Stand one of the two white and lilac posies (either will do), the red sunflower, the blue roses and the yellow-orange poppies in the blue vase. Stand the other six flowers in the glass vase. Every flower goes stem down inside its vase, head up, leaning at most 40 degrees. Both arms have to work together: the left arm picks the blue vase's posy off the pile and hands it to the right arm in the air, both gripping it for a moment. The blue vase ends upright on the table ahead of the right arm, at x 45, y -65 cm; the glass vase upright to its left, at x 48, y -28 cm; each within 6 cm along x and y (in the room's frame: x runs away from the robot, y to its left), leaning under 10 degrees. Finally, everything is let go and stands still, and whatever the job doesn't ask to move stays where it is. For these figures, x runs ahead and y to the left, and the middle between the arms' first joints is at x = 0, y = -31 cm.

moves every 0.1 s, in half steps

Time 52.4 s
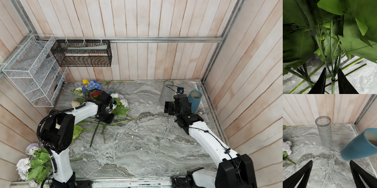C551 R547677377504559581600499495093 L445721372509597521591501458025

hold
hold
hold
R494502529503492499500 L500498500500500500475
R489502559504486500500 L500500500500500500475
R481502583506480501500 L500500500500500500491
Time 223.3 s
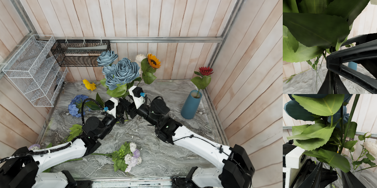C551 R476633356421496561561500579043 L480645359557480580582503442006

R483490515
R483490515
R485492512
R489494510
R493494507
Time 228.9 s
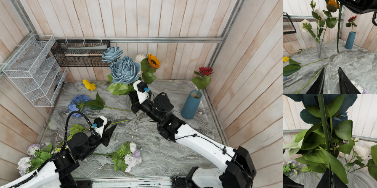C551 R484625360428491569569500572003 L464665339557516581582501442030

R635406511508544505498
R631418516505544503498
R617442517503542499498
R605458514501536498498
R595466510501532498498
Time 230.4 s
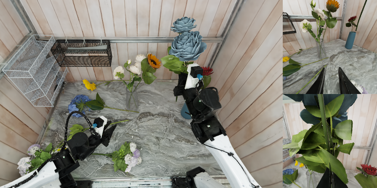C551 R537604368477481596597500523003 L464665339557516581582501442030

R566482496505516503498
R579484498505520503498
R560486495504514505498
R557486500504512505498
R560490507504512505498
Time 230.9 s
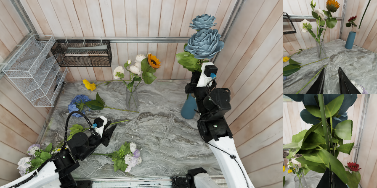C551 R553603369492479597600500509003 L464665339557516581582501442030

R575488512506516506498
R571488530507516504498
R559488546508512505498
R549486554510510504498
R529476532510504504498
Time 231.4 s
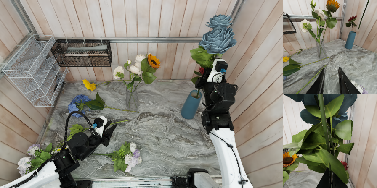C551 R568607379505482598600502495003 L464665339557516581582501442030

R520466522515502502498
R514456518518502502498
R514458523518502502498
R515470526512504503498
R513474517511502502498
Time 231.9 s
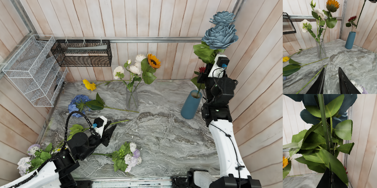C551 R572606385508480598600503493003 L464665339557516581582501442030

R511470512511502502498
R509468508512502500498
R507468507511502502498
R506472509511502502498
R508474510511502502498
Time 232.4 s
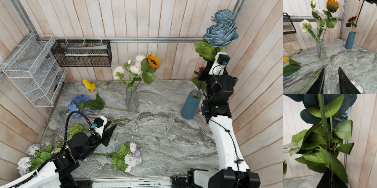C551 R574605388509479597600503491003 L464665339557516581582501442030

R507476507511502502498
R504474500509502501498
R503472495509500501498
R503470492509500501498
R501474494509500501498
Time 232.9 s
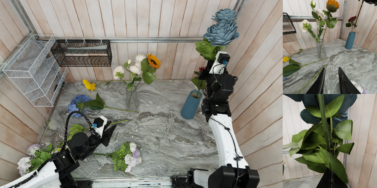C551 R575605390510478597599503490003 L464665339557516581582501442030

R499476494509500501498
R499478494508500503498
R498484496
R499492497
hold
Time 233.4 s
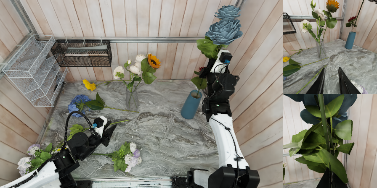C551 R575602389510475596599504491003 L464665339557516581582501442030

hold
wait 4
R497532498500500500507 L492500505492492502500
R493562493 L484500511485484505500
R489590491 L475500513480478506500
R493596493 L468502518471470508500
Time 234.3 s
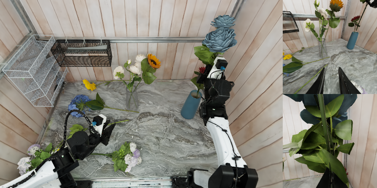C551 R574611389510477597599504491004 L463664339553518583584499446030

R497580493 L461514521464464513500
R501540491510502499500 L467522515468470513500
R504540493510502499500 L462528516467468515500
R507550497510502499500 L455536515463464517500
R506552501 L461524509470472514500
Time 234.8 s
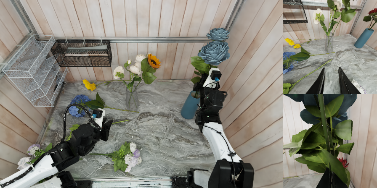C551 R574625388510475596599504491004 L458663343536535586593495463030

R503570511495500497500 L459516510470468514500
R503572514492500495500 L451522510464464515500
R503586518485502493500 L448524515459458517500
R503600525480502490500 L444524517459456517500
R503578518482502491500 L447530509467466515500
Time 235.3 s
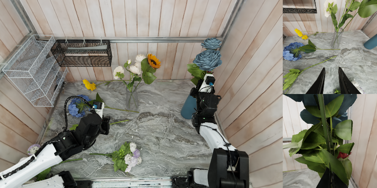C551 R574639392510482598599503490004 L454663347518552583598494482030

R501576517483502489500 L444532510465464514500
R499578516481502488500 L444534514464462513500
R500568512485502490500 L454526514469470511500
R499584516480502490500 L454528516469468509500
R501588517479504489500 L452532520465466507500
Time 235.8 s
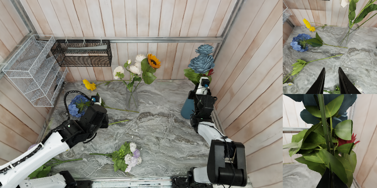C551 R574649395510490599599498489004 L449665351504564577600494499030

R501570513483504489500 L462526516471472505500
R502552504488502493500 L466534521467470503500
R499528497494502494500 L464540524462468500500
R498518496 L464544543458462495500
R498518496 L463550548455460493500
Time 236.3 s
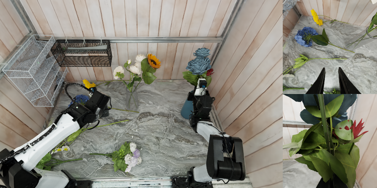C551 R575655397512495599599494488004 L443669363490576564597493524030

R498520496 L465554542454460490500
R499518497 L466552540453460489500
R498514499 L466552535453460489500
R500512500 L467554534451458488500
R500512500 L466554524453460489500
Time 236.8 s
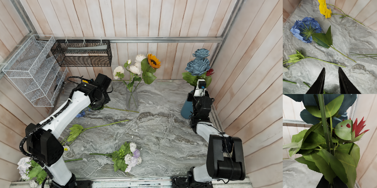C551 R575656397512494599599493488004 L440675379485588545587490549030

R500512500 L468550513453464492500
R500512500 L471546498457470494500
R500510500 L477536481464480497500
R500510500 L476534473465482499500
R499510502 L475530475465484499500
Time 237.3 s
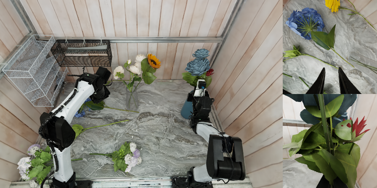C551 R575656397512494599599493488004 L438679385485594532578491562030

R499510502 L476530485468484499500
R500508500 L474536481467484500500
R500508500 L475536475468486501500
R500508500 L478532475468488501500
R500508500 L478530475468488501500
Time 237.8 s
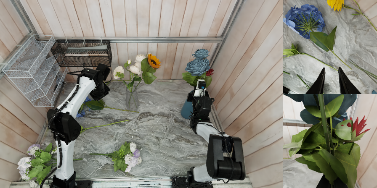C551 R575657397512495599599493488004 L437680389487596526573492568030

R500508500 L478530475470488503500
R500508500 L478530467472490504500
R500506500 L479528461473492505500
R500506500 L479524461476494504500
R499506502 L482524465478496505500
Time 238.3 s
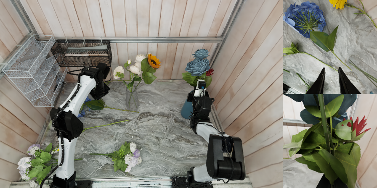C551 R575657397512495599599493488004 L436681390487597522571494570030

R500506500 L481522467478496505500
R500506500 L481522467478496505500
R500504500 L483522471481496504500
R500504500 L488516474483498504500
R500504500 L494510480489500503500
L497504486492500502500
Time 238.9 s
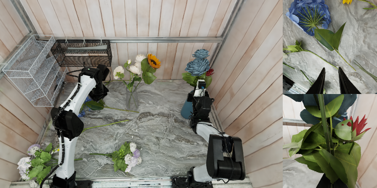C551 R575657397512495599599493488004 L434684386485598514570500572030

L499502494
hold
hold
hold
L501496503
hold
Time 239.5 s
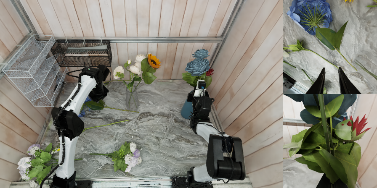C551 R575657397512495599599493488004 L434684386484598512570502572030

hold
hold
hold
hold
R500502500499500502540 L500526504506484499500
R500502500499500502540 L499552509511470497500
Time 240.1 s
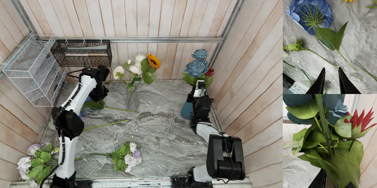C551 R575660396512500599599492488032 L434687386484598511567503574030

R500490500504500500529 L497570512514456497500
R499468502513500499508 L500552523527450495500
R496458472514500500500 L502518534534454495500
R494456442514500500500 L499500532534458498500
R491454416514500500500 L500490531532462499500
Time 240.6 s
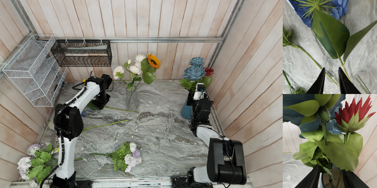C551 R574662391512502599599493488050 L434703387482598510546499589030

R491452431514500500500 L499482521526470500500
R488462433510498499500 L497482517523470500500
R484480431504494500500 L496484514523466500500
R482492427500494500500 L495484511521468501500
R470492434502482501500 L494484513522462502500
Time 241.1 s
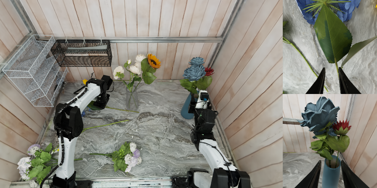C551 R572656377511497599599493489050 L433705390481597514526491596030

R460498444499474502500 L493482515523456500500
R446514459495460504500 L490496515521458501500
R438520471494450506500 L489510514518466502500
R432524481494444506500 L485530512512478503500
R425524481494440506500 L484548511507488504500
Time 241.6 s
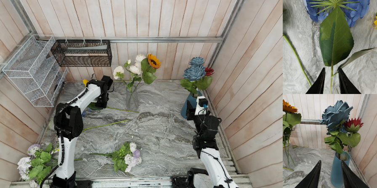C551 R565659370491499600599496509050 L433707392479596518507483598030

R417518481497438505500 L483556515507494504500
R415516482497438505500 L478562520504498505500
R411514484500438504506 L480550513504498505500
R408506485505438503506 L485532509503500507500
R401500488509438501512 L492514505504500505500
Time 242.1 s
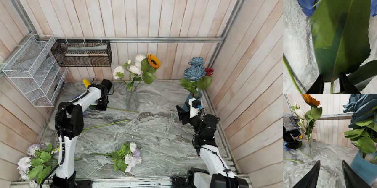C551 R551666369457506590590503542055 L431716394479596519504482598030

R397494487512438500509 L493506503503502507500
R399486491513442501511 L493506500501502506500
R413476495518450502507 L492506497501502506500
R428464498521458501500 L492506497
R454458497522472499500 L495502497
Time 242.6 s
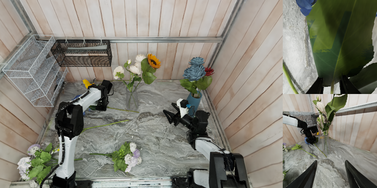C551 R533672368429507570570507571070 L430717394477595520504481598030

R462460497519476500500 L499496502
R465466499519478500500 L501494503
R464474501514478500500 L502494501
R468478501514482500500 L500496500
R474474500514484500500 L503496499
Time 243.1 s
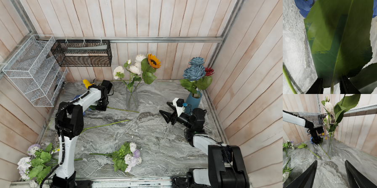C551 R527672368422505562562506578070 L430717394477595520505481598030

R476474501514484500500 L503496499
R476474501513484501500 L501496498
R476476501512484500500 L501496498
R479476499512488500500 L501496498
R486476500512492500500 L502494501
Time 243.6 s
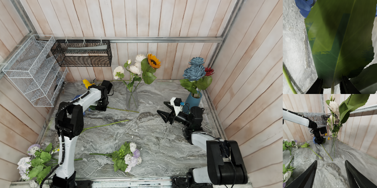C551 R524672368418504557557506582070 L429717394477595520505481598030

R490476501512494500500 L502494501
R494478501512494500500 L502494501
R494478501510496499500 L502494501
R496478502510496499500 L502494501
R496480502510496499500 L501494503
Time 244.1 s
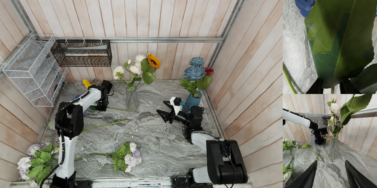C551 R523670368417503556556504583070 L429717394477595520505481598030

R497488501507498500500 L501494503
R498494499 L501494503
L502494501
L502494501
L502494501
L499494502
L502496501
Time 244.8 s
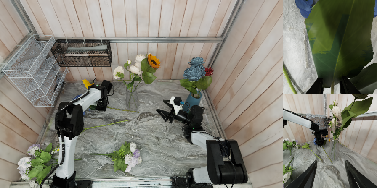C551 R523668368416501555555501584070 L429717394477595520505481598030

L502496501
hold
hold
hold
L500500500500498500470
L500500500500498500470
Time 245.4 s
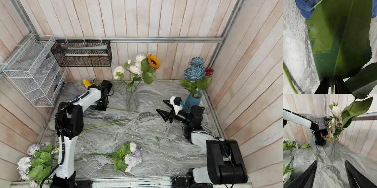C551 R523668368416501555555501584070 L429717394477595520505481598008

L499498502500500500489
L501500503
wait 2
L486480484
L472458466
L464438449
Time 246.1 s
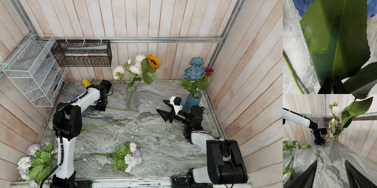C551 R523668368416501555555501584070 L429714392477595520505480598005

L455428444
L460430444
L468440442492502502497
L473446441487502501497
L474444439486502503497
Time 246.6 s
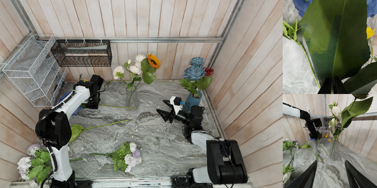C551 R523668368416501555555501584070 L423695384477594524503476597005

L479466454487502501497
L485482472490502501497
L491500485493504500497
L494510491493504500497
L494510494493502500497
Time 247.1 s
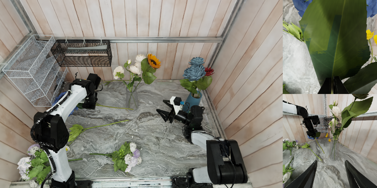C551 R523668368416501555555501584070 L421690380477595522504478598005

L496510495494502501497
L496510495
L498510499
L498508499
L498508499
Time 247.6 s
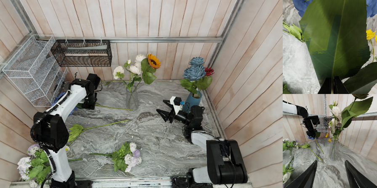C551 R523668368416501555555501584070 L420690379476595521505480598005

L501508498
L501508498
L501508498
L501508498
L501508498
L501508498
L500508500
L502504501
L502504501
L502504501
L502504501
L502504501
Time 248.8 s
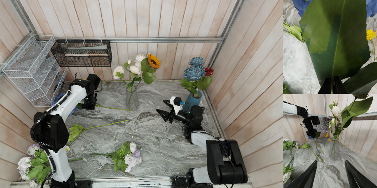C551 R523668368416501555555501584070 L420691379476595520505480598005

hold
hold
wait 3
L503452514511510505497
L507406526523520512497
L510362537533528518497
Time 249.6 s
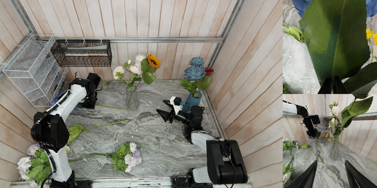C551 R523668368416501555555501584070 L421687381476594524509477597005

L510330541542532524497
L507318535542534527497
L497358517533524523497
L496358514533524523497
L499356513535526524497
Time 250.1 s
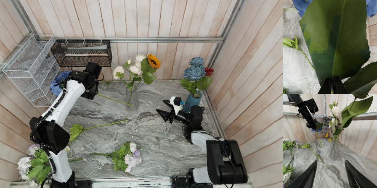C551 R523669368416501555555502584070 L425666388473585545529462588005

L508334524542532527497
L515326526547534527497
L516328524549534528497
L518332523551534527497
L521334523554534527497
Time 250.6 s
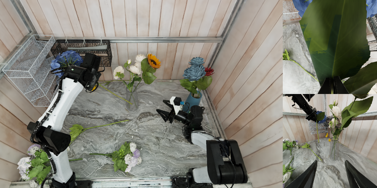C551 R523669368416501555555502584070 L430646394475571566553453571005

L524334522557534526497
L528332522561534524497
L531336519563532523497
L534346517562532522497
L538356514562532522497
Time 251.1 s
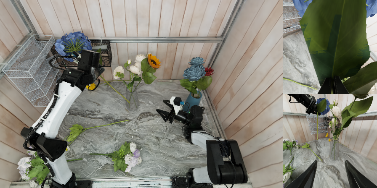C551 R523669368416501555555502584070 L438630398484551584573449545005

L540358515563534520497
L543360510564536519497
L548354506566538515497
L552350500569540515497
L555348494570540513497
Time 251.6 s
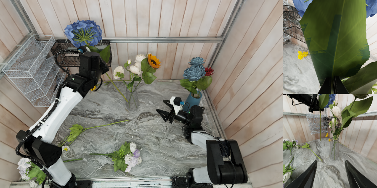C551 R523669368416501555555502584070 L445624402495534594586454521005

L557350488570542513497
L541360483560530507497
L542362479561532508497
L543364473563534509497
L547368470566538511497
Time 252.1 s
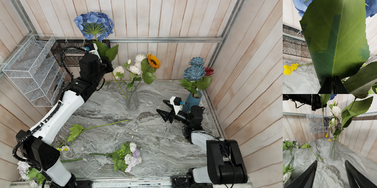C551 R523669368416501555555502584070 L455618405514515598592463492005

L536372468558530506497
L532372464559530504497
L529374461559528504497
L528382459557528503497
L521384459551522501497
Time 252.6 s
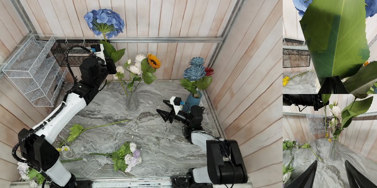C551 R523669368416501555555502584070 L462616405528503596592471474005

L517382458549520497497
L514384459548518499497
L514394459548518499497
L514400459547520501497
L514402459547520501497
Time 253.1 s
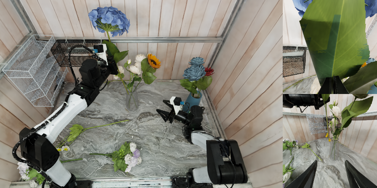C551 R523669368416501555555502584070 L467614404539494592589478461005

L507400462543516499497
L498402466538510496497
L492408467534506495497
L490416470529504495497
L487418471528504494497
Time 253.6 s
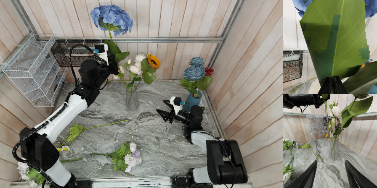C551 R523669368416501555555502584070 L469611403543490590588482456005

L487418471528504494497
L487422471526502493497
L488424474526500493497
L490438478520500494497
L494462487512500496497
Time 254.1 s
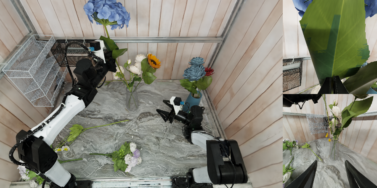C551 R523669368416501555555502584070 L467602400544478587587485453005

L498488499
L501506506
L503510507
L503510507
L503510507
L503508507
L503508507
L503508507
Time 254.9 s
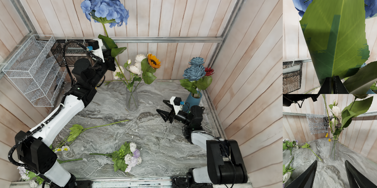C551 R523669368416501555555502584070 L467600399544476587587485452005

L503512507
L503516507
L503514507
L503512507
L503512507
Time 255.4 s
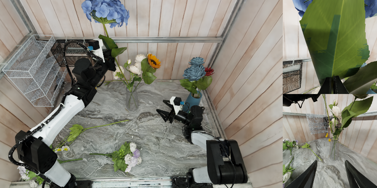C551 R523669368416501555555502584070 L467600399544477587587485452005

L501506503
hold
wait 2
L509524501501500506507
L518550502503498511500
L528572515496498514500
